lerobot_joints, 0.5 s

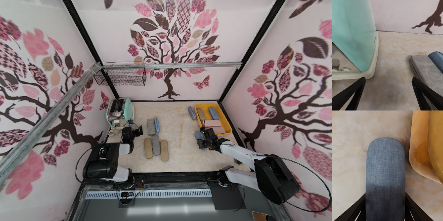R joints 19 74 27 -19 4 9, 247 -235 20, 42 6 -91, 14 -99 0, 61. L joints 3 89 20 44 2 -2, 375 316 71, 90 1 -43, 3 -100 4, 94. Camera -57 60 801, 64 -1 -77, -2 -100 -1
{"right_j1.pos": 18.5, "right_j2.pos": 73.7, "right_j3.pos": 27.1, "right_j4.pos": -19.1, "right_j5.pos": 4.0, "right_j6.pos": 9.1, "right_grip.pos": 65, "left_j1.pos": 2.8, "left_j2.pos": 89.1, "left_j3.pos": 19.7, "left_j4.pos": 43.7, "left_j5.pos": 2.0, "left_j6.pos": -2.2, "left_grip.pos": 100}

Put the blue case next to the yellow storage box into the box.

{"right_j1.pos": 24.0, "right_j2.pos": 69.7, "right_j3.pos": 36.8, "right_j4.pos": -33.1, "right_j5.pos": 6.2, "right_j6.pos": 14.1, "right_grip.pos": 21, "left_j1.pos": 2.8, "left_j2.pos": 89.1, "left_j3.pos": 19.7, "left_j4.pos": 43.7, "left_j5.pos": 2.0, "left_j6.pos": -2.2, "left_grip.pos": 100}
